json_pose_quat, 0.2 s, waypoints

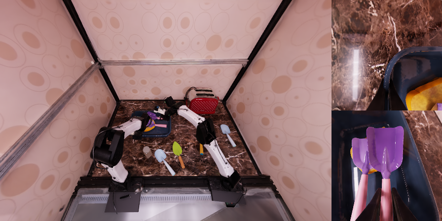R 463 100 74, 12 60 -79, 98 -22 -2, 20. L 308 297 56, 11 43 -89, 99 0 12, 4. Camera -54 64 798, 64 -1 -77, -1 -100 0
{"right": {"position": [0.463, 0.100, 0.074], "rotation": [0.207, -0.741, -0.590, -0.245], "gripper": 0.020}, "left": {"position": [0.308, 0.297, 0.056], "rotation": [0.114, -0.677, -0.699, -0.200], "gripper": 0.004}}

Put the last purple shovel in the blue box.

{"right": {"position": [0.466, 0.111, 0.063], "rotation": [0.230, -0.722, -0.597, -0.266], "gripper": 0.000}, "left": {"gripper": 0.000}}
